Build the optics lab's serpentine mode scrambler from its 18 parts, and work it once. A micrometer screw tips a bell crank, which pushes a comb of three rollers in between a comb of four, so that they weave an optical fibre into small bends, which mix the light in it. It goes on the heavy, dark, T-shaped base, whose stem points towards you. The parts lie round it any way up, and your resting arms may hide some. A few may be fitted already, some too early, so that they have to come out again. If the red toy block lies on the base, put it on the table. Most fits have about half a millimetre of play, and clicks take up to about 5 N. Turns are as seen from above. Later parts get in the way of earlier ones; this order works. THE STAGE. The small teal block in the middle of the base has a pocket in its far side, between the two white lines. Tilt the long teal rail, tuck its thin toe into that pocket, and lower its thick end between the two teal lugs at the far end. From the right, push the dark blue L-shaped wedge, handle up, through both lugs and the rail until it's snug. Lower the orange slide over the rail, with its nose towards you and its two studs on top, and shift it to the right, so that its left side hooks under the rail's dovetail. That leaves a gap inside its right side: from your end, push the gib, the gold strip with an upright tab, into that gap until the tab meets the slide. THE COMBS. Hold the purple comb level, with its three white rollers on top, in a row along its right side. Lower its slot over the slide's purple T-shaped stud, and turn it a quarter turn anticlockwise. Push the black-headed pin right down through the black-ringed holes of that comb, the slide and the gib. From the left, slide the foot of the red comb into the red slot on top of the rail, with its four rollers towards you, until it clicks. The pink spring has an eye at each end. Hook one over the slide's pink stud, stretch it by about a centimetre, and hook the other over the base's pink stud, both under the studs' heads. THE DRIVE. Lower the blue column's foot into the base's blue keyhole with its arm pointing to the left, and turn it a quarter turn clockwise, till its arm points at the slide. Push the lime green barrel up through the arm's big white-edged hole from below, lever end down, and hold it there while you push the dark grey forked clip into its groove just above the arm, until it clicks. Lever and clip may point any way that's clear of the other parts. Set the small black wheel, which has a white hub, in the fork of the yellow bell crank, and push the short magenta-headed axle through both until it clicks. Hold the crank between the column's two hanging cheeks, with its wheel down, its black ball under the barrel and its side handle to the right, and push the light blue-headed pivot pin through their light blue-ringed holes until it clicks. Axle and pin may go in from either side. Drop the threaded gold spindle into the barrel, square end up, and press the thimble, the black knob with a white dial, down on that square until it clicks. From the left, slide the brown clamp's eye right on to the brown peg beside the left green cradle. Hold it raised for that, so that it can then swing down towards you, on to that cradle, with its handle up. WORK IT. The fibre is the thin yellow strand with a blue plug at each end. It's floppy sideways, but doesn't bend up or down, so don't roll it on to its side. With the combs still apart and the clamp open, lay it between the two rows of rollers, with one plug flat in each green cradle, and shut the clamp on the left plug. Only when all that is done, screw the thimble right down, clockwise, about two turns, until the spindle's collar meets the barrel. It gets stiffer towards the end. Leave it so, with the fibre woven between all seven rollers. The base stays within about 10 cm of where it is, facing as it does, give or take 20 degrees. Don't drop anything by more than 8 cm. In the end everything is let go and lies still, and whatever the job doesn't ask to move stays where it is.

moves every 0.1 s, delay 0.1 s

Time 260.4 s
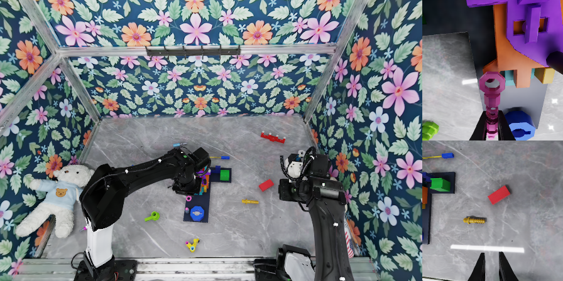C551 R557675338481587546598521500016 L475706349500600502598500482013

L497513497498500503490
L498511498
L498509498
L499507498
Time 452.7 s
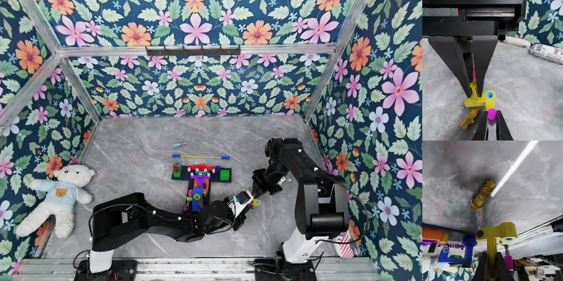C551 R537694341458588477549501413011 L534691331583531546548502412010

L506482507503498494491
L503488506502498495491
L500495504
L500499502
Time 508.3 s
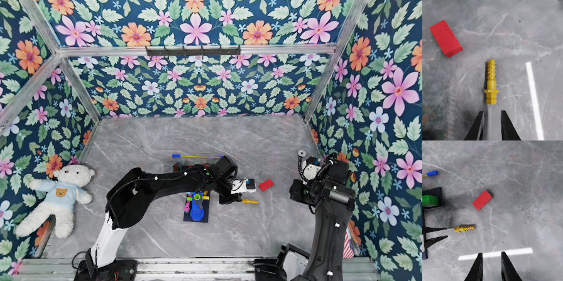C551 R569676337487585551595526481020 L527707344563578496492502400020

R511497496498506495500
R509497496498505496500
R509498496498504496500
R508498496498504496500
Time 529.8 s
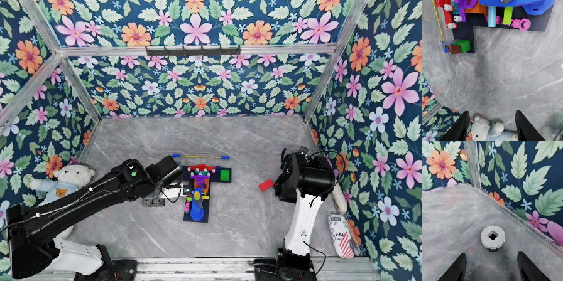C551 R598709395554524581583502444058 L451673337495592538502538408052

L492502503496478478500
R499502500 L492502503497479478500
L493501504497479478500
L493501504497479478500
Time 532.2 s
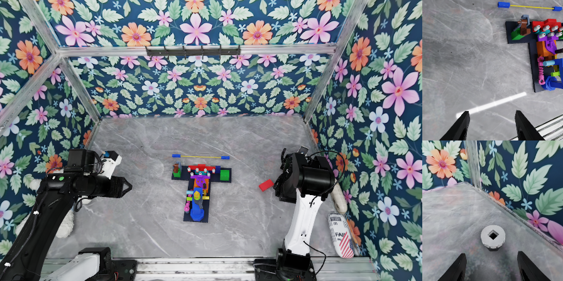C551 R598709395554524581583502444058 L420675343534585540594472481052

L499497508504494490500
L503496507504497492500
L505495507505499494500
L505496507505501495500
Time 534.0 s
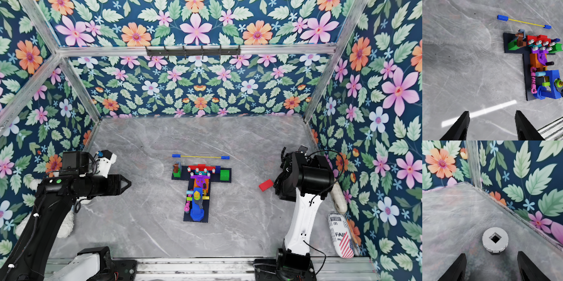C551 R599710399554524581583502444058 L420675345539580545592464485052

R512505507
R510505506
R506503504
R506503504
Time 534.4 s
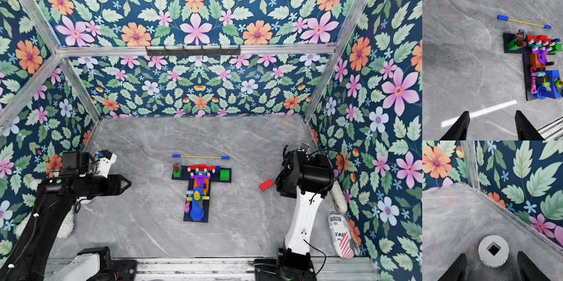C551 R602712401555525580582502443058 L420675345539580545592464485052

R506503505
R508503506
R508502506
R506501503
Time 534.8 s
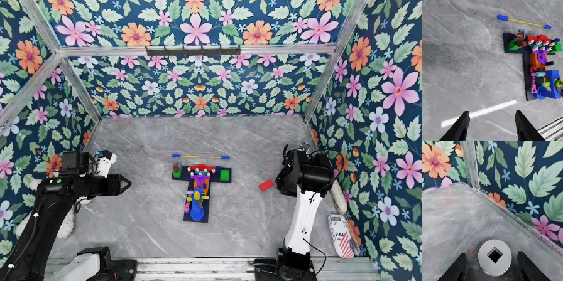C551 R603712403555525580582502443058 L420675345539580545592464485052

R504501501
R503501500
R503501499
R503500500
R503500500
R503499500
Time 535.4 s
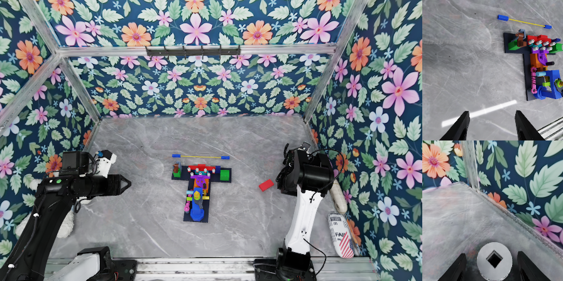C551 R604713403555525580582502443058 L420675345539580545592464485052

R502500500
hold
hold
hold
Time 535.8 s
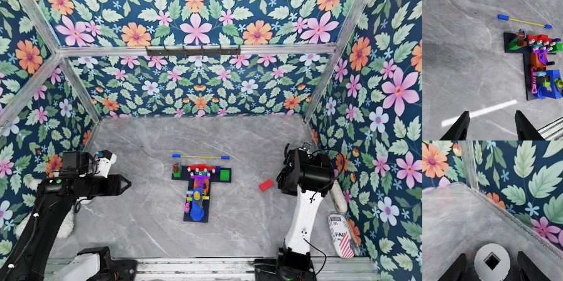C551 R604713403555525580582502443058 L420675345539580545592464485052

R500499500501500500468
R500499500501500500468
R500499500501500500483
R500499500501500500492
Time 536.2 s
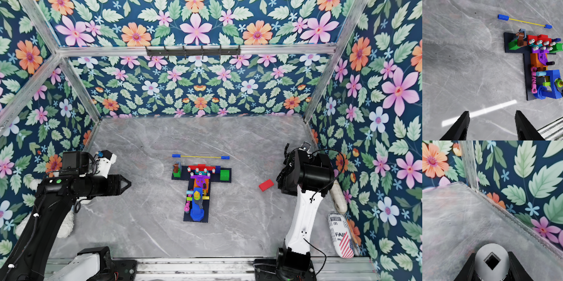C551 R604713403555525580582502443035 L420675345539580545592464485052

R500499500501500500492
R500499500500500500492
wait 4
R497488500 L509489500503505503500
R495476500 L517478499506509507500
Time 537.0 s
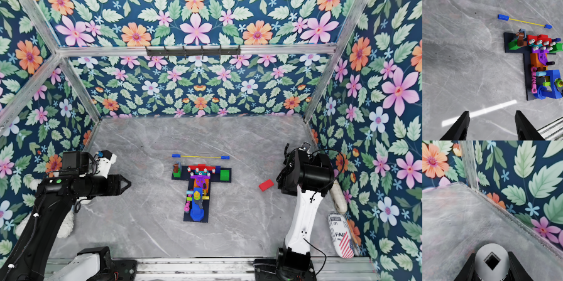C551 R604713403555525580582502443035 L419675345538581545592464485052

R483472493493497506490 L526470499511513511500
R472469486489495511490 L529464501515514514500
R463476479484494515490 L527469502516513515500
R455491476480493518490 L525474503516512516500
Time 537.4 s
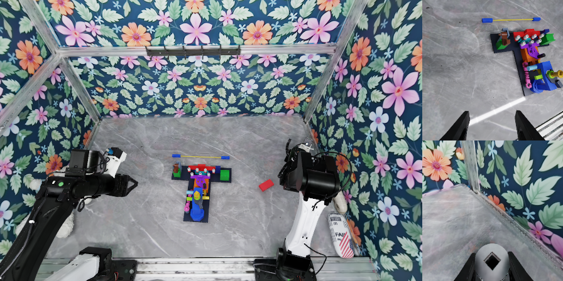C551 R600701401551532579583503445035 L430667343538580547591478465052

R453508470475493520490 L524478505516511516500
R453516465472493521490 L525476507518511516500
R454514463473494521490 L526475510520511515500
R454506464474494521490 L527474511521511514500
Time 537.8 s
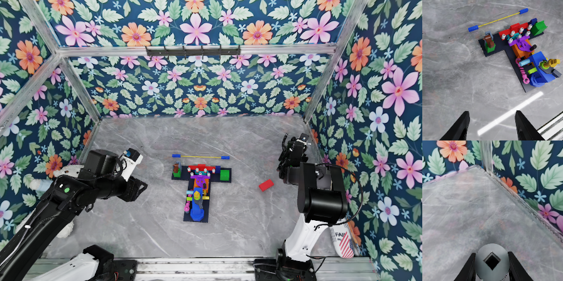C551 R588702394537557573587506451035 L440663340534579551585497447053

R454500465476494520490 L528477512522512514500
R454497464476494520490 L528478512522513515500
R453498462476495520490 L529479512522513515500
R453498461475495520490 L531479512522513514500
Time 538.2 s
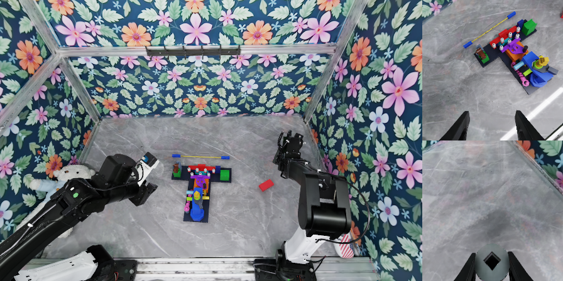C551 R576701387520577561588512455035 L450661339532576557574518435053

R452498460476495520490 L533481512523514514500
R453496459476494520490 L533482511523514513500
R453494457476494520490 L534483510523514513500
R453492458476494519490 L535486509522514513500
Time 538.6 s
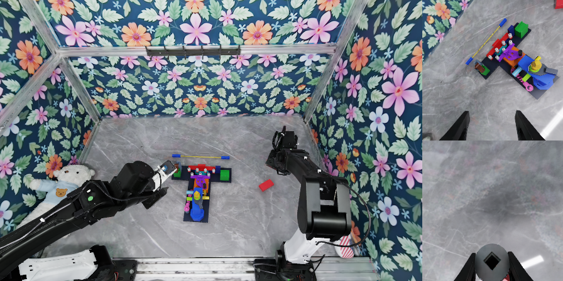C551 R563701379501590543588519457035 L460659339532570564557540428053

R453492458476494519490 L535490509522515513500
R453494457475494519490 L536493508521515513500
R453498456474494519490 L536496507521515514500
R453500455473494519490 L537498505521516514500
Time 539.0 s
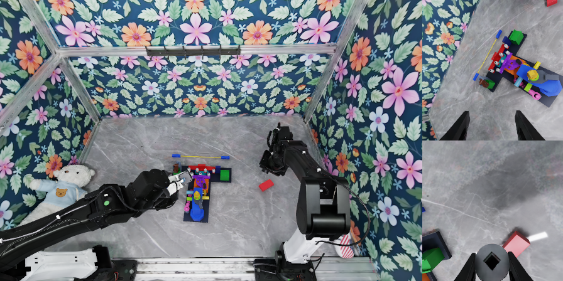C551 R551698372483595525587526459035 L470660339534563570537559429053

R454500454473494519490 L537501505521516514500
R454497455473495519490 L537502504520516514500
R454495456473495519490 L539503504520516513500
R454494457473495520490 L540504503520516513500
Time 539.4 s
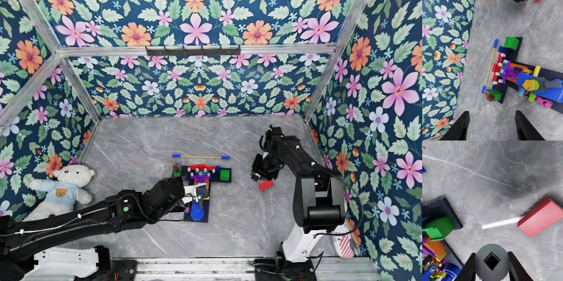C551 R539699363465594504585533458035 L480664338536558573514574435053

R454493457473494520490 L540506502521517512500
R455492456472494519490 L541507502521517512500
R459492459474495518490 L541509501520517512500
R463492462477495516490 L543509501520517512500
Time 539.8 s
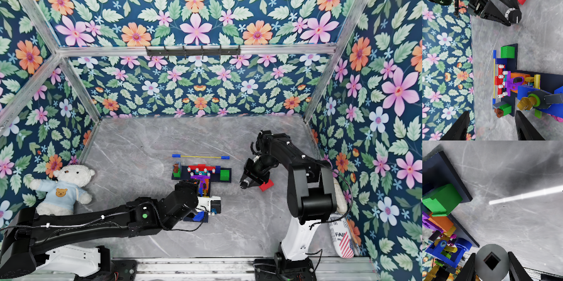C551 R526700355450585482581538455035 L490671337541552575490584447053

R475491471483496511490 L542512500520517511500
R484490478488497507490 L542514500520518511500
R491489484492498505490 L541516499520518511500
R494490485493499503490 L540515498519517510500
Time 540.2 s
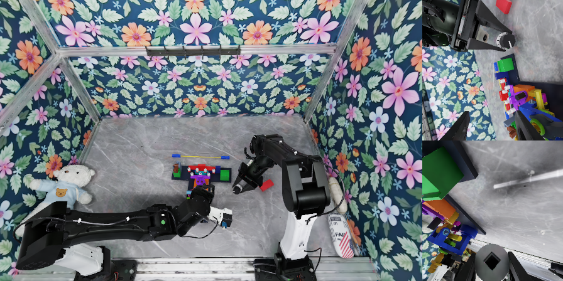C551 R521700351444578474579541453035 L500680337546548575468587464053

R495492485493499502490 L533507498516513506500
R496492486493498502490 L528505498513511504500
R497493487494498501490 L525504498511510502500
R498495490496499501490 L523507497510509502500
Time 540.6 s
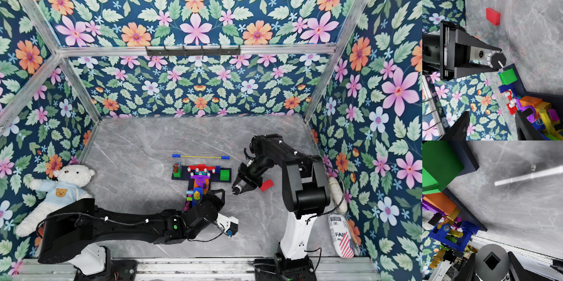C551 R520698349443576471578541453035 L507685337551543575456587479053

R499498493 L521510496508509502500
R500499496 L518506495507507501500
R500500497 L516504496505506500500
L514503496505505499500
